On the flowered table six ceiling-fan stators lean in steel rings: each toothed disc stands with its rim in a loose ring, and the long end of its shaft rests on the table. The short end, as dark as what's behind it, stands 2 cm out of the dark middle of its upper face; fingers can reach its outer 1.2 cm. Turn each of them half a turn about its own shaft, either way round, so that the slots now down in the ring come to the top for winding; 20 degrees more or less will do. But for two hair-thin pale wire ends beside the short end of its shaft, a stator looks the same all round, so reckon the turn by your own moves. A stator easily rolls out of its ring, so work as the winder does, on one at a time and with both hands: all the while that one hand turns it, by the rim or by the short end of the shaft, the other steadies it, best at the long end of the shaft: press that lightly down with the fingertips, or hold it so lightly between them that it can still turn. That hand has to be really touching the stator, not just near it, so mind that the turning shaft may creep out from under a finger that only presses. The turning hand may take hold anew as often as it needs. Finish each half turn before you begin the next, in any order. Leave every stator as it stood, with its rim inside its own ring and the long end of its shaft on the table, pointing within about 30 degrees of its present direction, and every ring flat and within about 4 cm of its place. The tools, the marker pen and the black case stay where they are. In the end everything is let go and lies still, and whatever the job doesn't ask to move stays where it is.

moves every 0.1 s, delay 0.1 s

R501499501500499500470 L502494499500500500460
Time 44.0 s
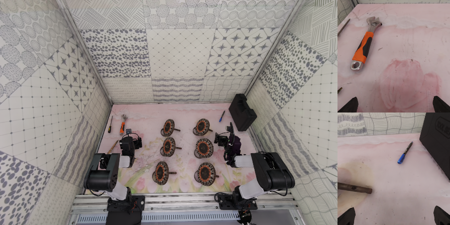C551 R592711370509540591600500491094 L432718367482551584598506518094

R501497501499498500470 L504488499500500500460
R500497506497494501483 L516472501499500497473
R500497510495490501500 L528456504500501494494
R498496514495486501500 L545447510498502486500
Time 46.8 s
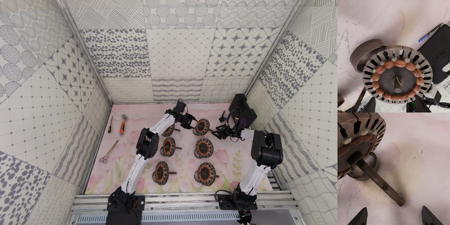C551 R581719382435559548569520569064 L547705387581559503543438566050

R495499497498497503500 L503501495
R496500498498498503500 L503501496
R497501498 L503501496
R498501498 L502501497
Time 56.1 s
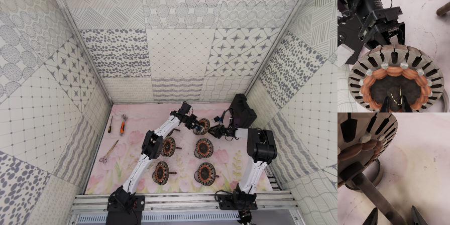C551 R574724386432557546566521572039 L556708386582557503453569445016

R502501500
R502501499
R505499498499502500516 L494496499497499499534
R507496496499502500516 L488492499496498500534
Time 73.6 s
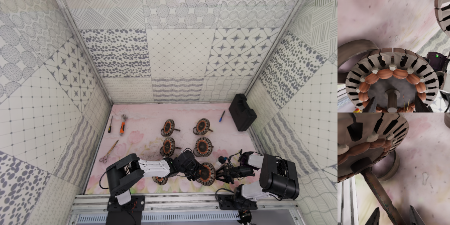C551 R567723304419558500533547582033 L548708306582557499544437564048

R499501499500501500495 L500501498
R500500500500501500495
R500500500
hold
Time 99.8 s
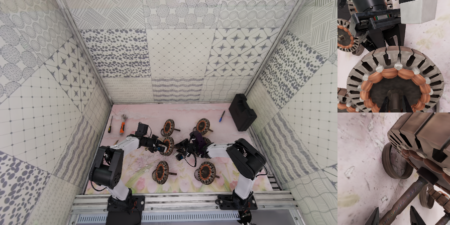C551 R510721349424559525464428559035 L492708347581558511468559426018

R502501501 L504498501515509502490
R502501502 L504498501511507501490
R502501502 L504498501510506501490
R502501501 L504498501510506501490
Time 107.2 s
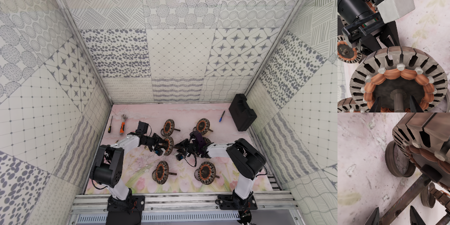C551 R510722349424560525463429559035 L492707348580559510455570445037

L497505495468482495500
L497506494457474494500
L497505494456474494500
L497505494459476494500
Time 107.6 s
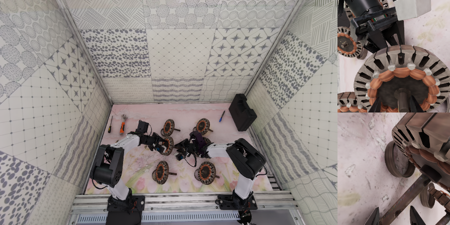C551 R510722349424560526463428559035 L492707349580559511464562430037

L497505494468482495500
L497505494476487496500
L497505494481491496500
L497505494484493496500
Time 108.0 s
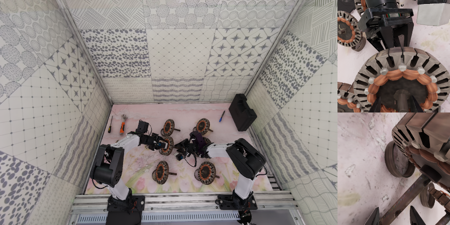C551 R510722349424560526463428559035 L492707349580559510475549417037

L497505494485494496500
L497505493486494496500
L498504493487495496500
L499504493489497497500
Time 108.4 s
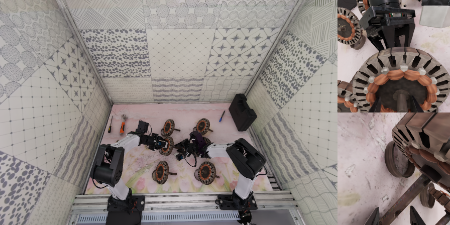C551 R510722349424560526463428559035 L492707349580559510478545413037

L499504494492498498500
L499503495495499499500
L499502496
L499502496
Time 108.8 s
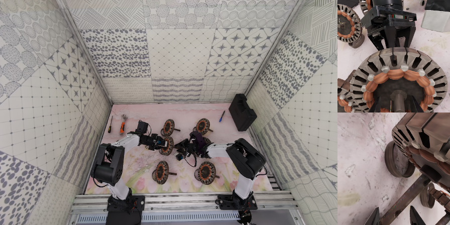C551 R510722349424560526463428559035 L492708348581557508481539410037

L500501497
L500501498
hold
hold
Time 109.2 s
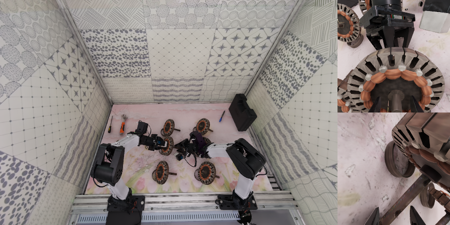C551 R510722349424560526463428559035 L492708348582557507481538409037

L499500500501500500463
L498500500501500500463
L499500500501500500484
L499500501501500501484
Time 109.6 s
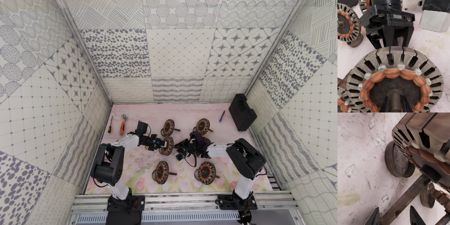C551 R510722349424560526463428559035 L492708348582557507482538409017

L501499500509506501484
L501498501516510502490
L501498501527518503490
L500498502538525504490
L500498502538525504490
L500498502535523504490
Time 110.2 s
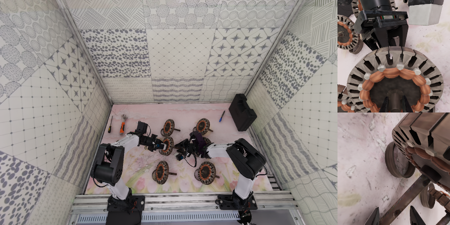C551 R510722349424560525464428560035 L492708347582557507471552420017

L501498502526516503490
L501498503518511502490
R500500502 L501498503513507502490
R500500502 L501498503510505502490
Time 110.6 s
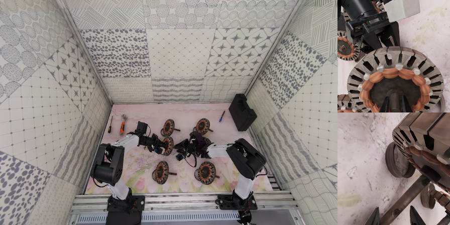C551 R510722348424560525463429560035 L491708347582557507461565435017

R500500502 L501497503509505502490
R500500502 L501497503508504502490
R500500502 L501498503508504502490
R500500502 L501497503507503501490
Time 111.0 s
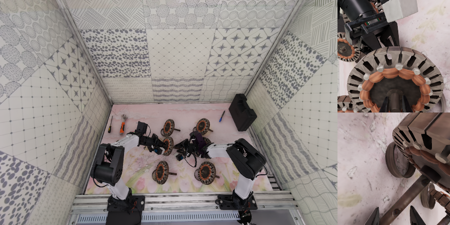C551 R510722348424560525463429560035 L491708347582557507459566437017

R500500502 L501498501502500501490
R500500502 L501498499496496501490
R500500502 L501498499483487500490
R500500502 L501498498471479498490
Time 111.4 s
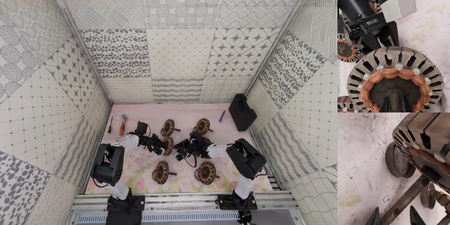C551 R510722348424560525463429560035 L491708347582557507459566438017

R500500502 L501498498464474497490
L501498497461473497490
L501498497468478497490
L500498497475483497490
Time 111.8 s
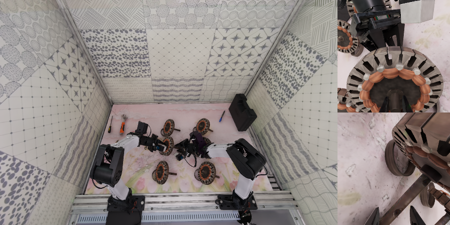C551 R510722349425560526463428559035 L492708347581558508469554422017

L500498497481487497490
L500498497483490497490
L499499497485491497490
L500498497485491497490
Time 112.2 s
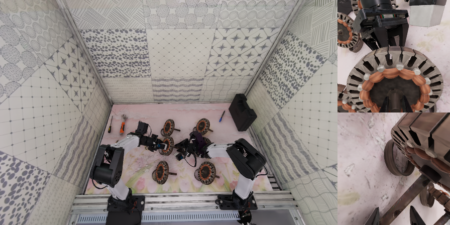C551 R510722349425560526463428559035 L492708347581559509474549417017

L500498497486492497490
L499499497487493497490
L500499497490494498490
L500498497492496498490
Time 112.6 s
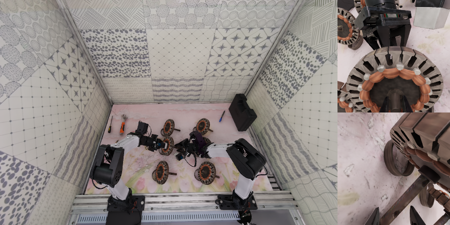C551 R510721349424560526463428559035 L492708347580559509478544413017

L500499496493497498490
L500499497495498498490
L501499496496499498490
L501499496497500498490
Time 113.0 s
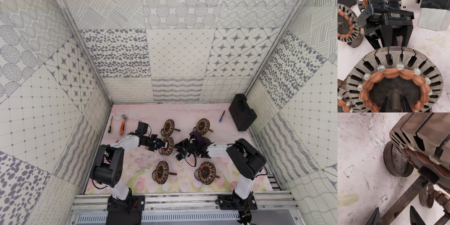C551 R510721349424560526463428559035 L492708347581559509481540410017

L501499496
L501499497
L501499497
L501499495494498498490
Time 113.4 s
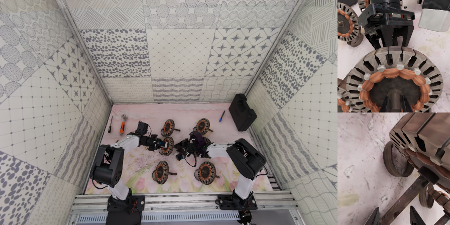C551 R510721349424560526463428559035 L492708347581559509482539410017

L501499494490494498490
L501499494478486497490
L501499496469480497490
R501500502 L501499498468478497490
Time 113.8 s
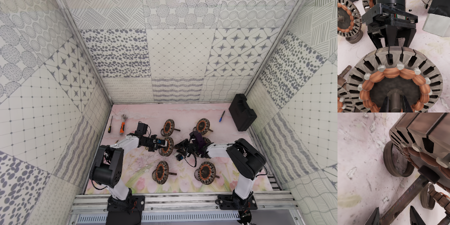C551 R510721348424560524463429559035 L492708346581558508490527404017

R501500503 L501499499469479498490
R501499503 L501499499480486499490
R501499504 L501499500488492500490
R501499503 L501499500495496500490
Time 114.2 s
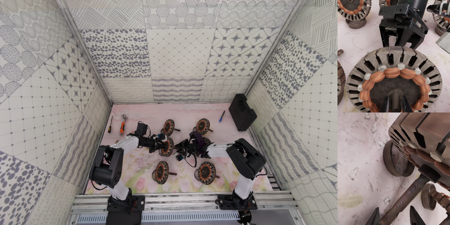C551 R510722348424560524463429560035 L492708346582557508510500400017

R501499503
R501499503
R501499503
R501499503
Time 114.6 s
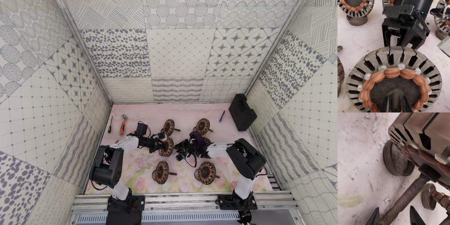C551 R510722348424560524463429560035 L491708346582557508513495401017

R500499502
L501499501502501501490
L501499501503501501490
R500499502 L501499501503501501490
R500499502
R500499502
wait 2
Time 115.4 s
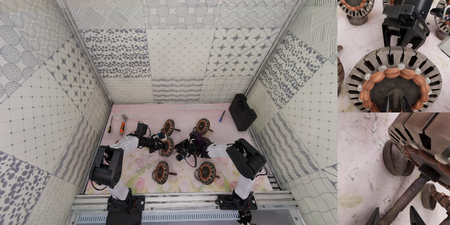C551 R510722348424560524463429560035 L492708346581558508513495401017

hold
hold
hold
R505494500501501500528 L496496501500500500533
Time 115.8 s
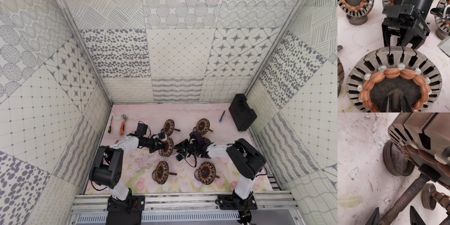C551 R510722348424560524463429560035 L492708346581558508513496401017

R510489498501501500528 L490492500499499500533
R519476495492504502515 L481485504487490499526
R526463489481505504500 L471482514476480499500
R527451497468510507500 L471484529462469498500
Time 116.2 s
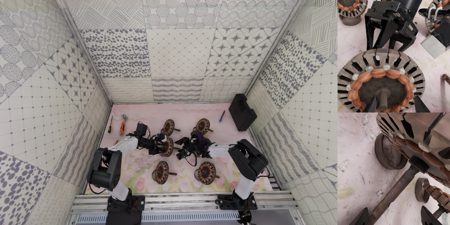C551 R513718351425559530466427559062 L490705342582557503513487402049

R522449501457512510500 L475488538452462498500
R515458508448514511500 L484498540445459497500
R513471508441516511500 L488508541439457497500
R509489510435517510500 L490512541437455497500
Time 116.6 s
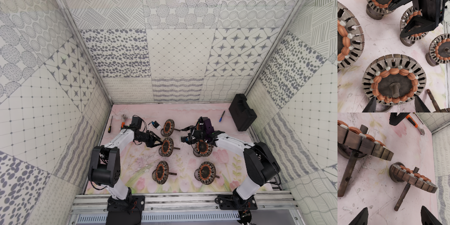C551 R519697363423557530486439578062 L486698350583556506539449424049

R507504511431517509500 L491511543437454498500
R505516512430518508500 L492510545438453498500
R503518513431519507500 L492511546438452498500
R500527511433520507500 L493514547437452498500
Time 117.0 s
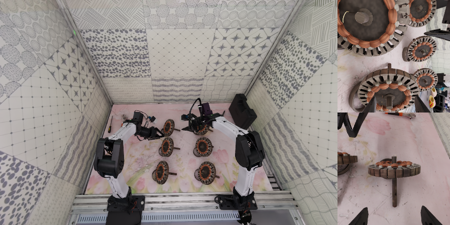C551 R521696380424562518509483598062 L487698359583556504556418485049

R497536508434520506500 L493516548437452497500
R493546495440518505500 L495517551439454498500
R489550486446516504500 L496518552441455498500
R488540476458510504500 L499520548454464499500
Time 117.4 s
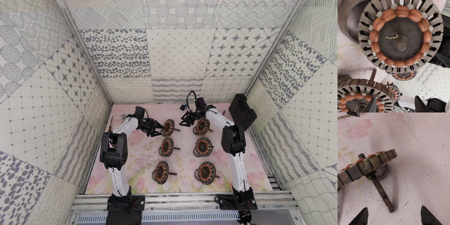C551 R519709392424565505531528591062 L488698371583555506544428554049

R488525477471506504500 L501523541465472500500
R490507478480502505500 L499523528478482502500
R490496479486500506500 L495520522488488503500
R491496479487498505500 L491518518494491503500
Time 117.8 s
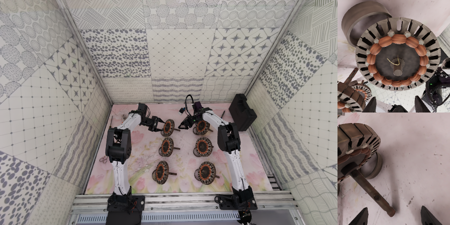C551 R519719391425566499540545580062 L491700378583555505528450582049

R493496479488498505500 L489517518497493503500
R493496478488497505500 L489517518499494504500
R494496478488497505500 L489517518500494504500
R495497480489497504500 L490515516500495504500
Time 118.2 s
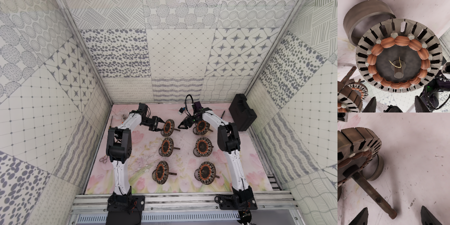C551 R518718391424565499539547579062 L491701379583555505525453585049

R496498483491498503500 L491511512501496503500
R498499487493499502500 L492506509501497502500
R500500492495499501500 L495502505
R502502495497500500500 L499500502
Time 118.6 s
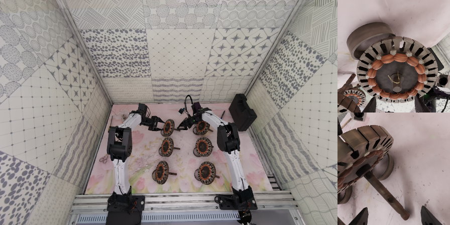C551 R516717387422562493536554576062 L489704382582557508523454586049

R502502498
R502502500
hold
hold
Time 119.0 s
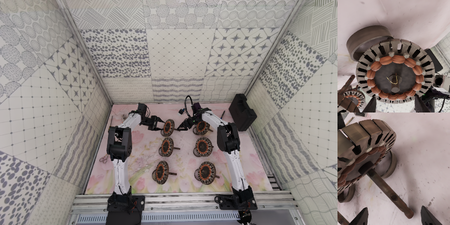C551 R516717386422562491535556575062 L489704383581557509523454586049

R501499502
R501498503
R501498503
R501499503
R500498503
R500498502
R500499502
R501499502
R501499501
hold
R495503500501500499495 L504503500
R490507499500499499495 L508506501
R486510498500499499495 L511509502
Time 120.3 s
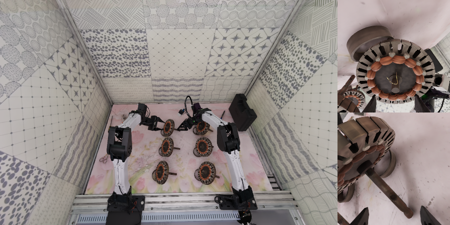C551 R516718386422562491536556575059 L489705383581557509523454586049

R482513496500498500495 L514510503
R484514497500499500495 L513509502
R487516498499499499495 L510508502
R493517498498500499495 L506506501
